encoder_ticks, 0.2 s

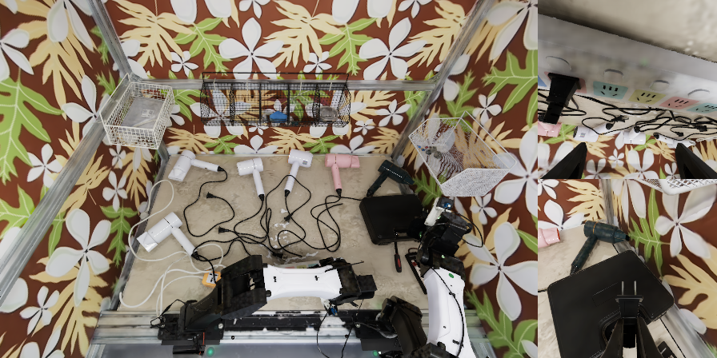R joints -28 46 34 -17 0 0, 269 -442 188, 76 -40 -51, -46 -89 1, 13. L joints -84 124 102 -76 -37 70, 150 -72 93, 59 18 -79, -38 92 -7, 78. Camera -108 68 887, 62 -1 -78, -1 -100 0
1727,2575,2434,1854,2050,2043,13,1093,3457,3211,1179,1625,2841,78

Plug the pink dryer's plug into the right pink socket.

1727,2575,2434,1854,2050,2043,0,1118,3375,3143,1228,1709,2745,82
